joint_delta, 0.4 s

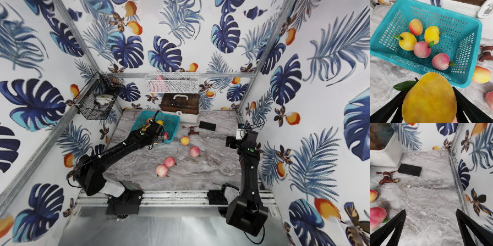R joints -21 57 48 -33 -13 -11, 299 -379 206, 75 -5 -66, -7 -100 -1, 93. L joints -37 86 69 -43 -25 -37, 336 143 172, 60 7 -80, 13 -99 1, 78. Camera -126 -63 895, 63 1 -78, 0 -100 0

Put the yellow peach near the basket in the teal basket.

R500500500500500500501 L501487501523520515460
